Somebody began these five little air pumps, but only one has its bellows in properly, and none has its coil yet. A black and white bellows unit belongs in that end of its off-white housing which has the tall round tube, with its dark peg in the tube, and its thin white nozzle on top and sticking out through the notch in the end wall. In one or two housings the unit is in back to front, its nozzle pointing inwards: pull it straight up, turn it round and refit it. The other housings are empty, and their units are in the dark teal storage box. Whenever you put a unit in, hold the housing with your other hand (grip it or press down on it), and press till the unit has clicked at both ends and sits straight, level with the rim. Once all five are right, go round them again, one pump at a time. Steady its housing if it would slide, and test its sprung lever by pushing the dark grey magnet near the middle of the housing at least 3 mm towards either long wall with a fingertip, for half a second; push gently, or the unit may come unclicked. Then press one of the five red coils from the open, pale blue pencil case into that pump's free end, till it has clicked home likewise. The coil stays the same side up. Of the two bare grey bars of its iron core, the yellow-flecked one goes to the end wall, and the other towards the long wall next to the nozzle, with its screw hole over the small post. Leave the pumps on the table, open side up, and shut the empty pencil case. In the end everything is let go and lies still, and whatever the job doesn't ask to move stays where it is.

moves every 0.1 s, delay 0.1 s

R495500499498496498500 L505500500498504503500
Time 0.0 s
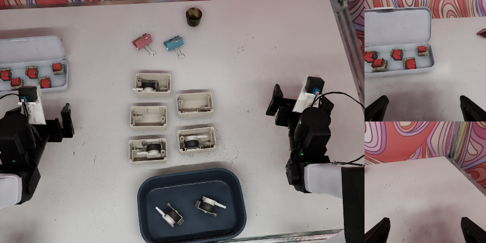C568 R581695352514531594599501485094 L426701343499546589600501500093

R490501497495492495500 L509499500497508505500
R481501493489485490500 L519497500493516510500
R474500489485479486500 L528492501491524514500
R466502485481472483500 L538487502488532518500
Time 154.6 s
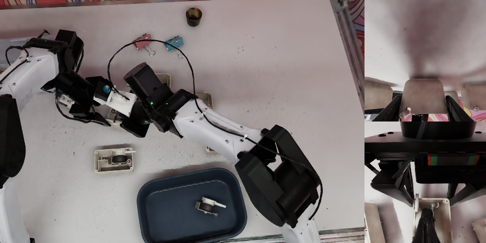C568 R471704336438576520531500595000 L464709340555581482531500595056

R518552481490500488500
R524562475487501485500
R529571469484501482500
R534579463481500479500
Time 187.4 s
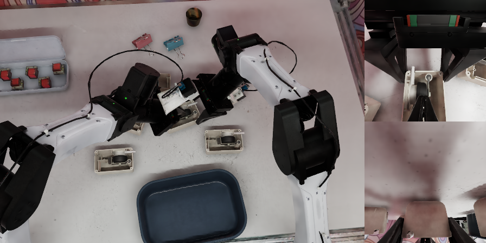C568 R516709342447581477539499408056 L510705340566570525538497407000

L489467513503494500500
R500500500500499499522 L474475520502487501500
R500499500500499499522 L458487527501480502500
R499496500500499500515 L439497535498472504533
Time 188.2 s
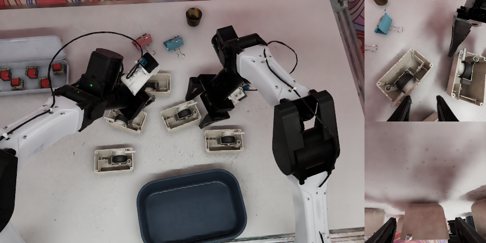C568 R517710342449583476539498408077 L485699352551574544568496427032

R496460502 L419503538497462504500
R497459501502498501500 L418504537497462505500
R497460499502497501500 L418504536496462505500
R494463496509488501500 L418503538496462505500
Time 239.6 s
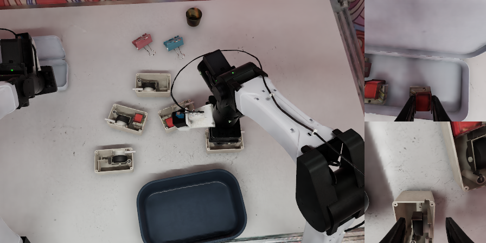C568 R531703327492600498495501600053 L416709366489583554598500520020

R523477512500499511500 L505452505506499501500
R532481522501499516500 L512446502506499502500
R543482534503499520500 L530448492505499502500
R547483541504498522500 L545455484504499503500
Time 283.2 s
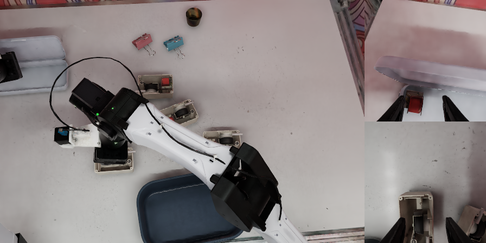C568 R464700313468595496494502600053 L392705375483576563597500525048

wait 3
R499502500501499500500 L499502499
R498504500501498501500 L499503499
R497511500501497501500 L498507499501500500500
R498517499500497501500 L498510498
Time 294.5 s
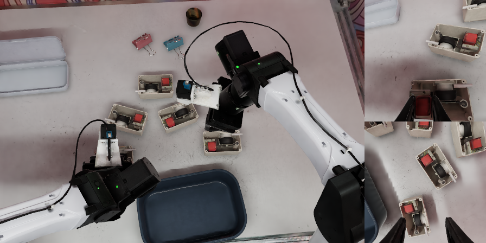C568 R525687330467594506519501598052 L464699310477570568597522511020

L498501499
hold
hold
hold
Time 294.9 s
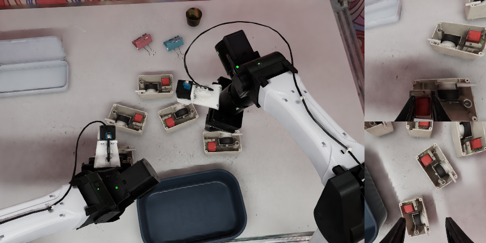C568 R525687330467594506519501598052 L463700310476570567597523511020

L501500500
L501501501
L501504501501500499500
L501506501
L501508500
L502508500
L502507501
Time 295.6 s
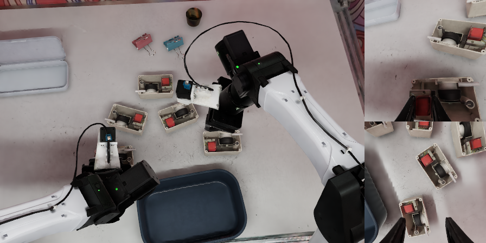C568 R525687330467594506519501598052 L463702310476570568597523511020

L502506501
L502504501501500498500
L503502501501500496500
L504501501501500491500
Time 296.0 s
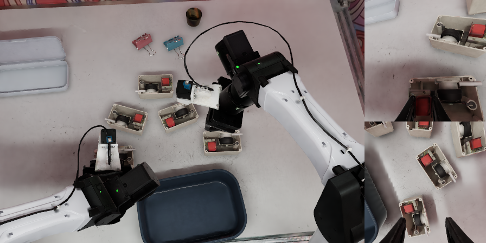C568 R525687330467594506519501598052 L463704310476569568597523511020

L504499501502501487500
L504497501502501483500
L504496501501501482500
L503497501499501486500
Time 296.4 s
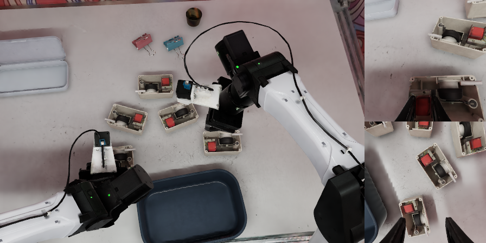C568 R525687330467594506519500598052 L462704309482569570598513512020

L502498501499501490500
L503499501499502494500
L503499501499502496500
L503498501499502497500
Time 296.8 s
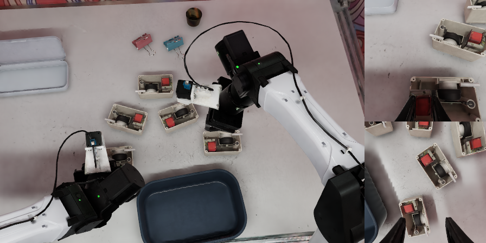C568 R525687330467594506519500598052 L461704309487570571599506513020

L503498501499502497500
L504498501499502497500
L504498501499502497500
L504498501499502497500
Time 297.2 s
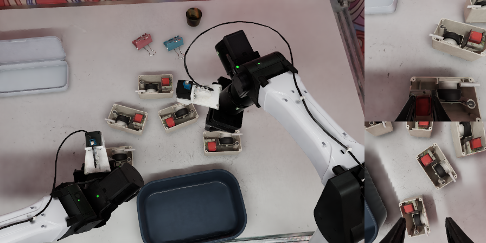C568 R525687330467594506519500598052 L461704309487570571599505513020

L503499500
L503499500
L502500500
hold
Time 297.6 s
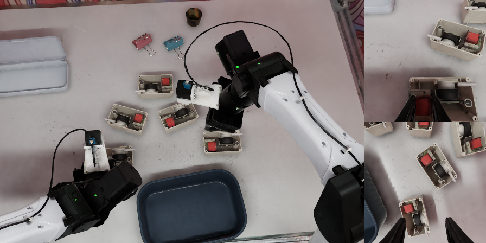C568 R525687330467594506519500598052 L462703309490570570599503511020

hold
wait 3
L500501500
L501503500
L499509498498500500500
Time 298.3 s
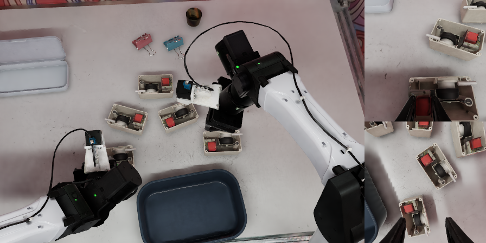C568 R525687330467594506519500598052 L462704309490571570599503511020

L497514495496500501500
L493522489493501503500
L489530483489502506500
L484536477485503509500
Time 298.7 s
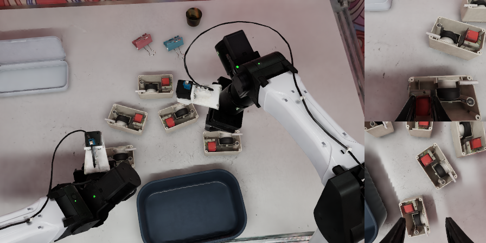C568 R525687330467594506519500598052 L462705309492571570599501511020

L479541472482503512500
L476542471481503513500
L475543470480503513500
L476541470480503513500
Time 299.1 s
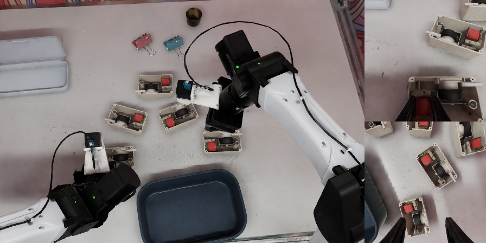C568 R525687330467594506519500598052 L462706309492570571599501511020

L476541469480503513500
L476541469480503513500
L476541469480503513500
L476541469480503513500
L476541469480503513500
L476541469480503513500
L476541469480503513500
L474544467479503513500
L473546464477504514500
L470549461475504515500
L468552457473504516500
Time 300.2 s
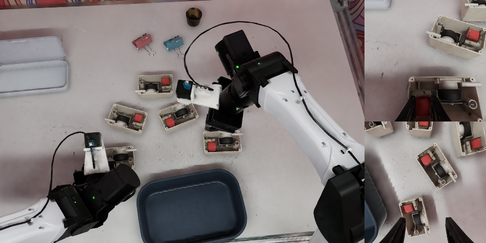C568 R525687330467594506519500598052 L462706309492570571599500511020

L466553456472504517500
L465555454471504517500
L465554454471504517500
L465554454472504517500
L465554454472504517500
L465554454471504517500
L465554454471504517500
L465554454471504517500
L465554454471504517500
L465554454471504517500
L463557451470505518500
L461559448468505518500
L458562444466505520500
L455566439463505521500
L452567437462505522500
L450569435461505522500
L450569435461505522500
L450569435461505522500
L450568435461505522500
L450568435461505522500
L450569435461505523500
L450568435461505523500
L450568435461505523500
L450568435461505523500
L448571431459505523500
L446573427457505524500
L441577421454505525500
L436580415451506527500
L433582412450506528500
L430583410448505529500
L430583410448505529500
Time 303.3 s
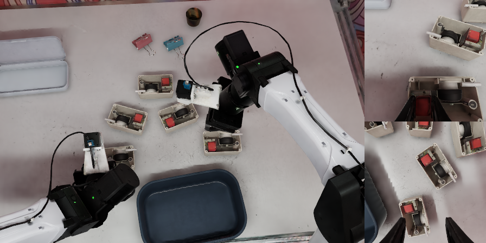C568 R525687330467594506519500598052 L462706310493570571599499511020

L430583410448505529500
L430583410448505529500
L431583410448506529500
L430583410448506529500
L431582410448505529500
L430583410448505529500
L430583410448505529500
L500500500500500500500
hold
L499502498
L496508495496501503500
L496509495496501503500
L496509495496501503500
L496509495496501503500
L496509495496501503500
L496509495496501503500
L496509495496500503500
L496509495496500503500
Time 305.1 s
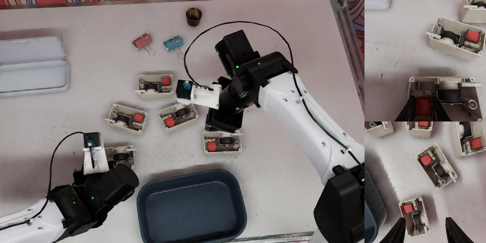C568 R525687330467594506519500598052 L462706310493570571599499511021

L496509495496500503500
L496509495496500503500
L496509495496501503500
L496509495496501503500
L496508495496500503514
L496507495496500503507
L496507495496500503500
L495507495496500503500
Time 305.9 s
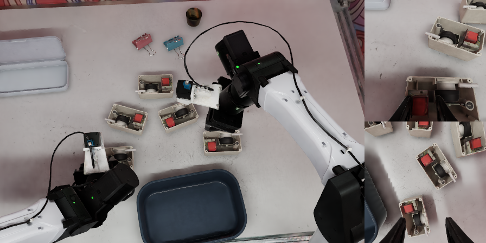C568 R525687330467594506519500598052 L462706310493570571599498511029

L496503495496500503500
L497499495496500503500
L498491496497501503500
L500484497497501502500
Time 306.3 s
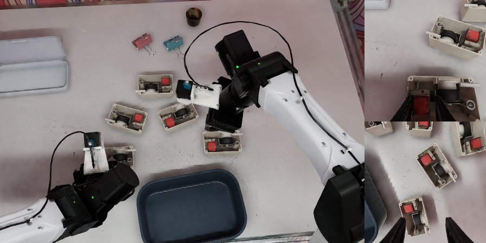C568 R525687330467594506519500598052 L462706310493570571599499511028

L500481500497501501500
L502477505499501500500
L500480518499502499500
L497484528498504498500
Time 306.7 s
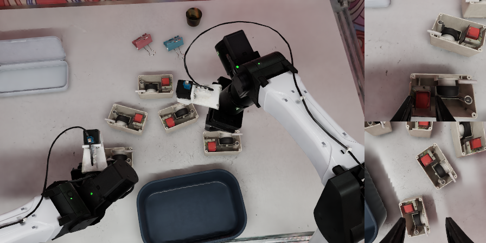C568 R525687330467594506519500598052 L461703309492575566600502509028

L490486544496505498500
L489486554495507498500
L487485566495507498500
L486486572496508498500
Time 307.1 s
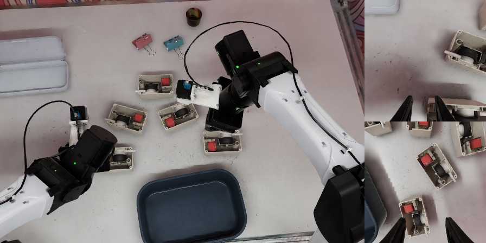C568 R525687330467594506519500598052 L453702320491580559599502512028

L483485576496508498493
L481485578496509499493
L479485578496508499500
L476487575494507500500
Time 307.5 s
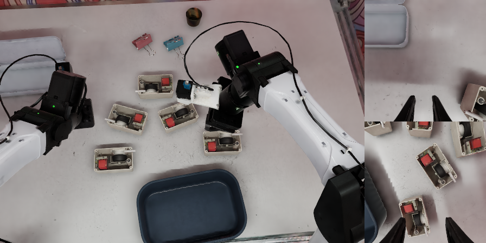C568 R525687330467594506519500598052 L443700344493585552599501512021

L477490565494506501500
L478492556493505502500
L484494538494505502500
L489496526495503502500
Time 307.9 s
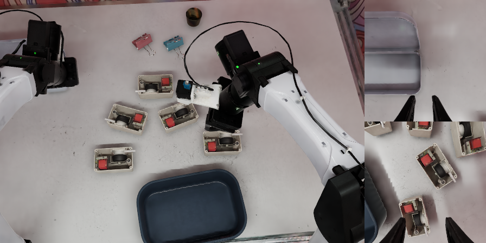C568 R525687330467594506519500598052 L433698366494588547599501511021

L495497511497503502500
L499497506499502501500
L500497504
L500495507
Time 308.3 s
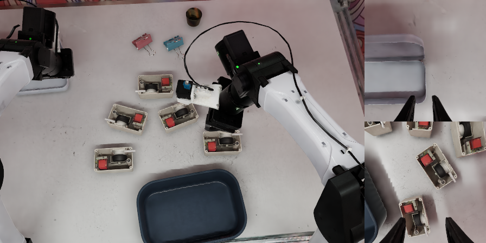C568 R525687330467594506519500598052 L431699369494590543600502508021

L499495508
L499494508
L499495508
L499496506
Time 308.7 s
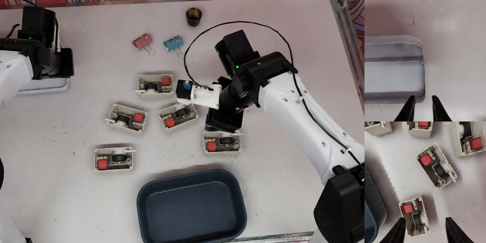C568 R525687330467594506519500598052 L431698369495590543600502508021

L499498504
L500499503
L500499503
L500499502
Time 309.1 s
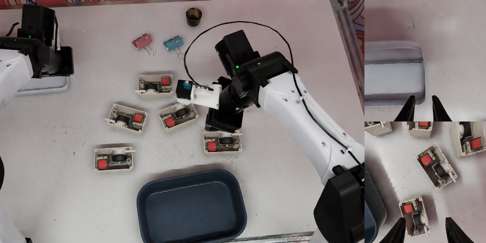C568 R525687330467594506519500598052 L431698370495590543600502508021

hold
hold
hold
hold
